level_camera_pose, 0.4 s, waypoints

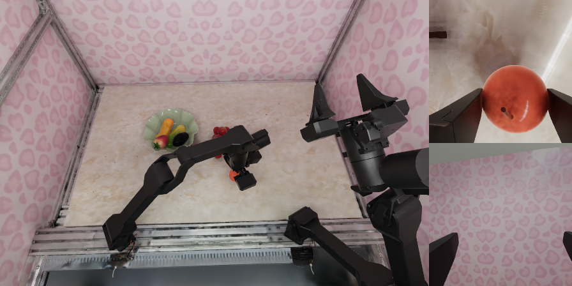R 237 332 335, -26 -38 89, 96 0 28, 86. L 77 840 386, 0 100 0, 38 0 -92, 44. Camera 901, 0 85 53, 100 0 0
R559583334474462589596500528086 L519710347500600500538500408044

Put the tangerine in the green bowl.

L504692375509598518563509423027
